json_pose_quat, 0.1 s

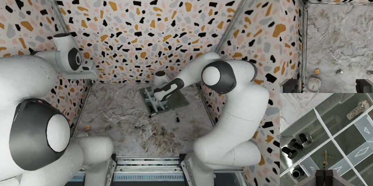R 486 -92 91, 0 -4 -100, 96 -28 1, 2. L 390 406 383, -1 0 -100, 3 -100 0, 78. Camera -131 68 894, 65 -1 -76, 0 -100 1
{"right": {"position": [0.486, -0.092, 0.091], "rotation": [0.016, 0.801, 0.598, -0.013], "gripper": 0.002}, "left": {"position": [0.390, 0.406, 0.383], "rotation": [0.002, 1.000, 0.016, -0.003], "gripper": 0.078}}

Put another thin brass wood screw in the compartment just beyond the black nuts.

{"right": {"position": [0.488, -0.093, 0.088], "rotation": [-0.001, 0.796, 0.605, 0.000], "gripper": 0.000}, "left": {"position": [0.389, 0.406, 0.382], "rotation": [0.002, 1.000, 0.015, -0.003]}}
